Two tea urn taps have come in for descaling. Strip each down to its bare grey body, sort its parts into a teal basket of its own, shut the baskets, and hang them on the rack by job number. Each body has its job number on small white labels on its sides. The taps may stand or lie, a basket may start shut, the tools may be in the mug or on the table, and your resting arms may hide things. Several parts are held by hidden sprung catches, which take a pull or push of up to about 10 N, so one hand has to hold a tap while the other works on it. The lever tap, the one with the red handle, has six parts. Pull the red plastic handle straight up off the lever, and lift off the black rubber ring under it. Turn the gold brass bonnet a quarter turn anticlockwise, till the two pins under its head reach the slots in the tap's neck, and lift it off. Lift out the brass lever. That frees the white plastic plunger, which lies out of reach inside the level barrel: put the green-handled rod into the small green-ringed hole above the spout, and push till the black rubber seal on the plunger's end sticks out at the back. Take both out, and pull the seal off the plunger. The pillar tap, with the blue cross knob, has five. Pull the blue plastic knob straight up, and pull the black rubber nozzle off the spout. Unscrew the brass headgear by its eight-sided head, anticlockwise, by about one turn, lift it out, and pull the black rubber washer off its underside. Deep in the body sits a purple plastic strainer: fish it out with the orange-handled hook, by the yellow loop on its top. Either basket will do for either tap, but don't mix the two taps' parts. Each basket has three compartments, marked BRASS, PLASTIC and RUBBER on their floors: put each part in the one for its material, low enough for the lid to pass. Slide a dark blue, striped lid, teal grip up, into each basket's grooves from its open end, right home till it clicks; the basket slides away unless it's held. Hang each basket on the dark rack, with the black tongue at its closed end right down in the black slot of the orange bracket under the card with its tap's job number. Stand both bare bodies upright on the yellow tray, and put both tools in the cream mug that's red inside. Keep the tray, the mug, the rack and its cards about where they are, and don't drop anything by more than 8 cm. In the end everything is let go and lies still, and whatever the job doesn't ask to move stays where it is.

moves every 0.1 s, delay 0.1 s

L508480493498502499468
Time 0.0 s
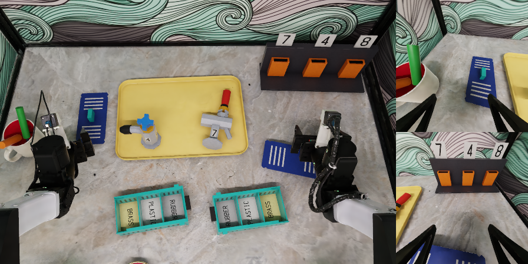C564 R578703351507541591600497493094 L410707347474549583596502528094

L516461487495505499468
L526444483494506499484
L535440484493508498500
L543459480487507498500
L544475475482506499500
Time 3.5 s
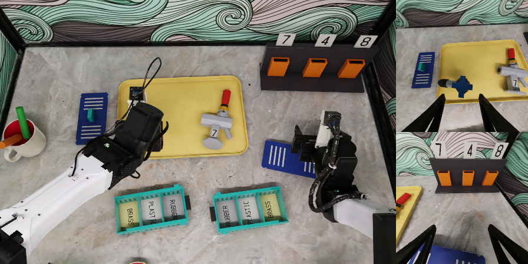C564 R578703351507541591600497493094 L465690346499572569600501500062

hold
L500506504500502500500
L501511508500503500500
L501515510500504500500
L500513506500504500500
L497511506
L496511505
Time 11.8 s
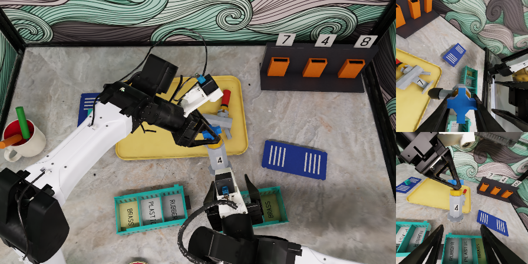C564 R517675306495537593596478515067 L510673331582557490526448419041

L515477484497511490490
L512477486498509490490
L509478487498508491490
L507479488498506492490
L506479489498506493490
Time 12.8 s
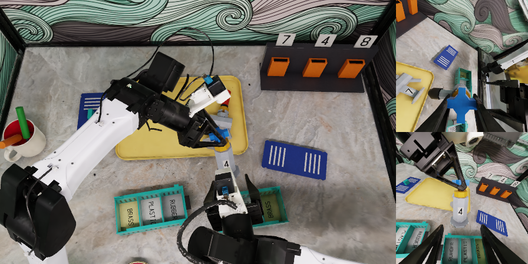C564 R517675307495537593596477514067 L513669328584551481515445418041

L501493497
L499499499
L499500500
hold
hold
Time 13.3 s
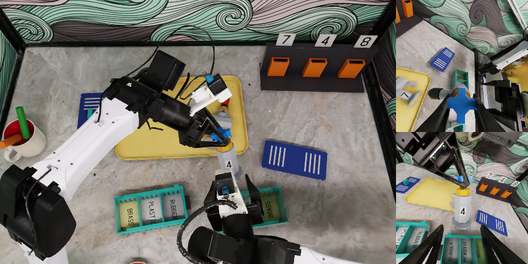C564 R517675307495537593596477514067 L514667327585548479511444418041

R500505509502498503500
R501509520504497506500
R499506518503497506500
R491495520504496509500
R484488519505494511500 L499498500
R487493520504495510500 L499498500
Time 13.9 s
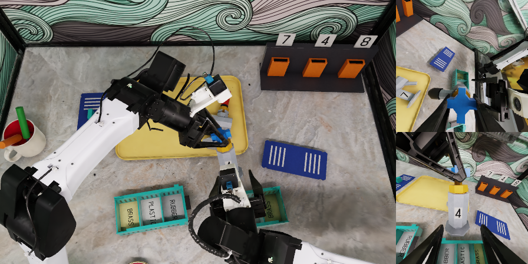C564 R520681312496535594596476513067 L514668327585548479512444418041

R489494514503495508500 L499498500
R487493512502495507500 L499498500
R487494511502495505500
R489496512501496504500
R490497511501496504500
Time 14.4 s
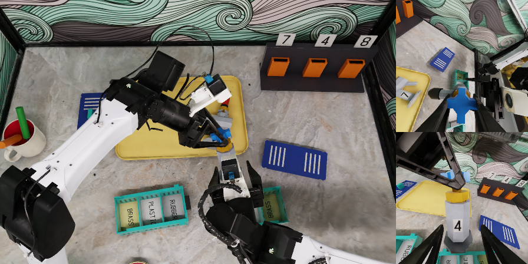C564 R519681317493533594597481514067 L514667326585548479512444418041

R490496511501496504500
R490496511501496504500
R491496510501496504500
R491495507502497504500
R491493504502497504500
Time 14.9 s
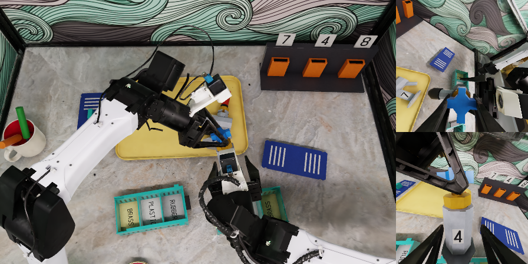C564 R518683320493533594597481514067 L514667326585548479512444418041

R491493503502497504500
R492493503501497503500
R493493502501497503500
R494494502501497503500
R495495502501498503500
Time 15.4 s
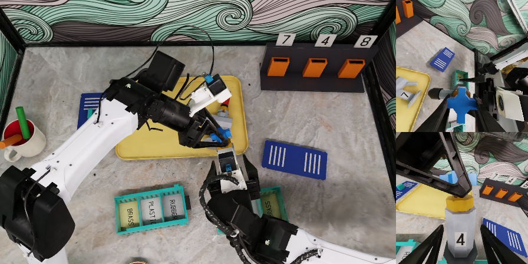C564 R517682321491533594597482516067 L514667326585548479512444418041

R497495502
R499497501
R500498500
hold
hold
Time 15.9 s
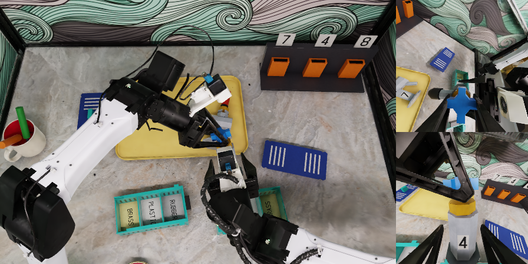C564 R516681321489532594597484517067 L514667326585548479512444418041

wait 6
R500499500500500500460
R500499500500500500460
R500500500500500500460
R500500500500500500461
R500500500500500500461
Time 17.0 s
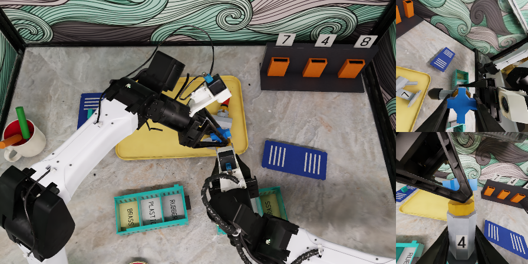C564 R516681321489532594597484517040 L514667327585548480512444418041

R500500500500500500461
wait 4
R503507498498500497490 L499500502
R506513497497500494490 L498500504500499500490
R509520495495500491490 L498499506501499499490
R511525494494500489490 L499498506
R513528493493500487490 L499497508502499499490
R515531492492500485490 L499496509503498498490
R516534492492500484490 L499497510503498498490
R517536491491500483490 L499497512504498499490
R517534491491500484490 L499496512505498499490
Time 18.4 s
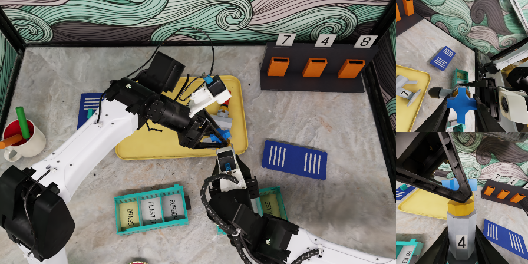C564 R517682321489533594597482518040 L514668326585549479513444418041

R518537491491500483490 L498495513505497499490
R519538490490501482490 L498495515506497499490
R520540489490501482490 L497495516506497499490
R520540490490501482490 L497495516506497498490
R520539490490501483490 L497494516506497498490
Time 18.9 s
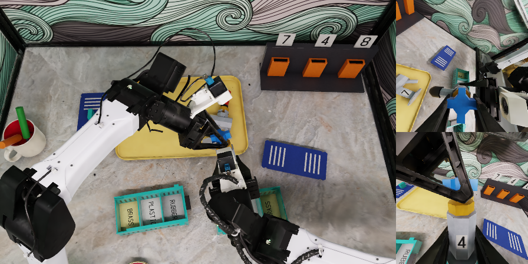C564 R517683321489534593596480518040 L514669326584550480514444418041

R519538490491501483490 L497493516506497498490
R517534491492501485490 L497494514505497498490
R509518496496501492490 L500495508503499498490
R503506499 L501496504
R501503500 L501498502
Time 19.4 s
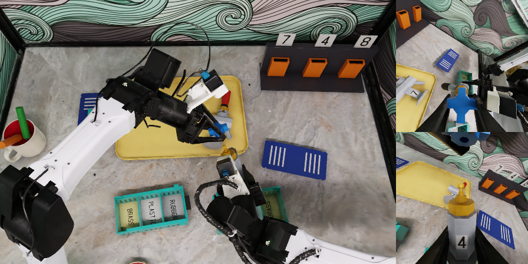C564 R522692318495543590592467520040 L513667330586549484515448416041

hold
L500503500
L500504499
R501498501 L500504499
R501498501 L500504499
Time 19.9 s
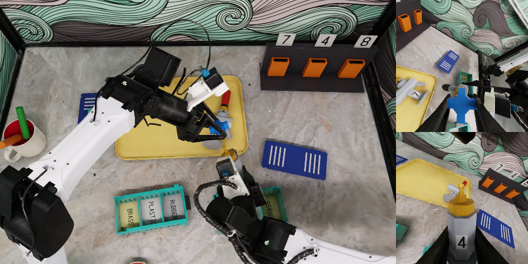C564 R522693318496544590592467520040 L513666331586549485515449415041

R501498501 L500504499
R500497501 L500504499
R500497501 L500504499
R500497501 L500504499
R500497501 L500504499
R500498501 L500503500
L500503499
L500504500
L500503500
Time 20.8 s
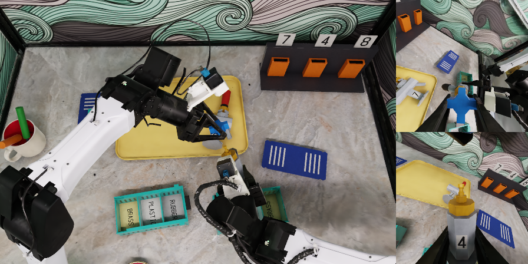C564 R522693318496543590592467519040 L513666330586549485515448416041

L500503500
L500503500
L500503500
L500503500
L486496500499501503490
L473489501498501506490
L462480502498502507490
L470482500499502506490
L468489488498503507490
L465498479495504508490
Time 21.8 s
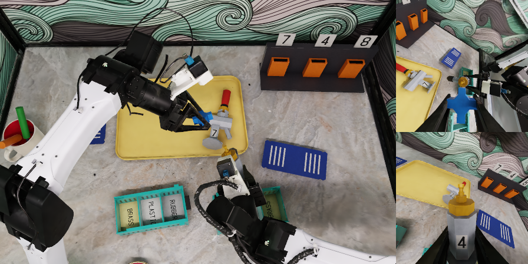C564 R522693318496543590592467519040 L503661333583553485518449416041

L459498476495504510490
L467493482498503507490
L467496478500503507490
L467501472500504508490
L461504465500504510490
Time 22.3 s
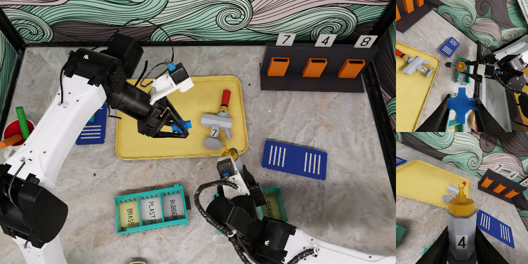C564 R522693318496543590592467519040 L492663328579557478518444419041

L469501472501503508490
L471507472501503509490
L473515470500504509490
L471523465498504511490
L476515474500503509490
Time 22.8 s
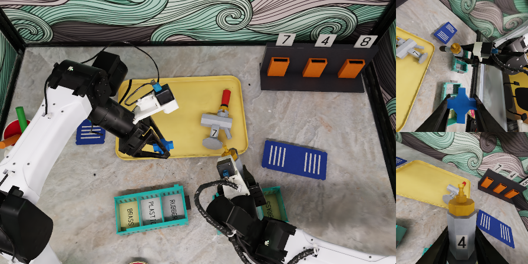C564 R522693318496543590592467519040 L482667317573563473519443420041

L479517476501503509490
L481522475501503509490
L480530470500503511490
L484521480501502509490
L488523483502503509490
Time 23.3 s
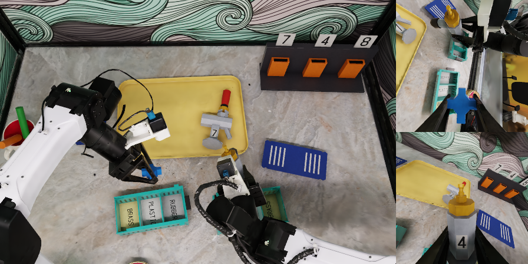C564 R522693318496543590592467519040 L476677307566567468522441423041

L490528483502503509490
L489534478501503510490
L491526483501503509490
L494521488502502508490
L496519491502501507490
